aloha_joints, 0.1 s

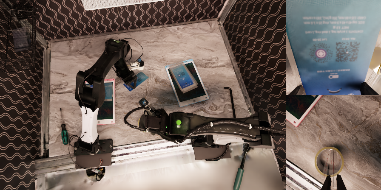R joints 81 82 68 -53 18 40, 106 5 167, 37 31 -88, 60 -80 -3, 10. L joints -23 130 109 -87 24 35, 316 95 77, -42 -26 -87, -71 -51 49, 75. Camera -25 36 918, 31 -1 -95, -7 -100 -2
[-0.405, 2.268, 1.911, -1.515, 0.424, 0.617, 0.81, 1.413, 1.425, 1.182, -0.929, 0.316, 0.696, 0.10]

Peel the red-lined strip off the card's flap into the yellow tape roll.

[-0.405, 2.268, 1.911, -1.517, 0.424, 0.617, 0.67, 1.505, 1.476, 1.167, -0.959, 0.371, 0.825, 0.03]
